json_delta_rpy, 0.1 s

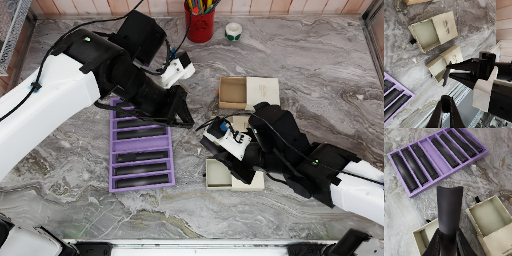R 225 -51 103, 30 62 -72, 89 -46 -2, 20. L 262 26 194, -11 -61 -78, -33 -72 61, 11. Camera 29 8 693, 40 1 -92, 0 -100 -1

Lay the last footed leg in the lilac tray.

{"right": {"position": {"x": 0.4, "y": 0.0, "z": -0.2}, "rotation": {"roll": -0.2, "pitch": 0.0, "yaw": -0.3}, "grip": 0.00}, "left": {"position": {"x": -1.0, "y": -1.4, "z": -2.2}, "grip": 0.00}}
